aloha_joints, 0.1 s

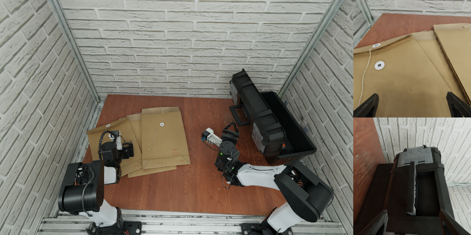R joints 41 92 35 54 62 -90, 375 -179 197, 93 -36 -3, 4 4 100, 70. L joints 8 91 21 43 4 2, 374 347 59, 89 7 -46, 7 -100 0, 94. Camera -120 70 889, 63 0 -78, 1 -100 1
[0.146, 1.587, 0.359, 0.750, 0.063, 0.038, 1.00, 0.716, 1.607, 0.612, 0.945, 1.074, -1.572, 0.74]

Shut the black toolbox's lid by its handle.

[0.146, 1.587, 0.359, 0.750, 0.063, 0.038, 1.00, 0.676, 1.682, 0.660, 1.047, 1.052, -1.631, 0.74]
